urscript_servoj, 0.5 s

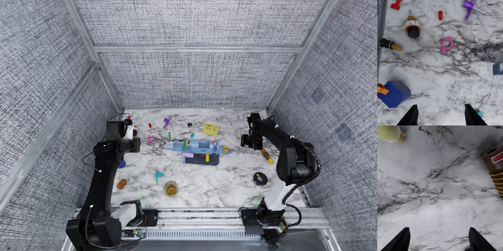R joints 2 104 77 -56 3 17, 353 -300 78, 11 -6 -99, -25 -97 3, 66. L joints 7 64 62 -53 4 6, 289 328 216, 59 0 -80, 0 -100 0, 54. Camera -132 55 878, 63 0 -78, 0 -100 0
servoj([0.0363, 1.8138, 1.3359, -0.9858, 0.0561, 0.2887]) # right
rq_move(78) # right
servoj([0.1268, 1.1164, 1.0892, -0.9196, 0.0689, 0.0970]) # left
rq_move(111) # left

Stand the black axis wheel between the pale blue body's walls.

servoj([-0.0447, 1.5787, 1.0730, -1.0034, 0.0281, 0.3214]) # right
rq_move(51) # right
rq_move(109) # left
